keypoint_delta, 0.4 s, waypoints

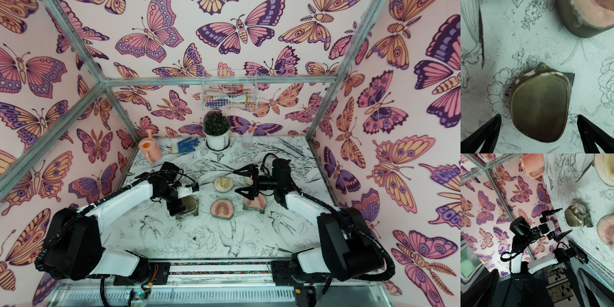R 22 601 343, -98 13 12, 8 92 -39, 95. L -229 731 310, 24 97 9, 34 1 -94, 95. Camera 798, -1 77 64, 100 1 0

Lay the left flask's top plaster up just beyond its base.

L501517502500500492500502502
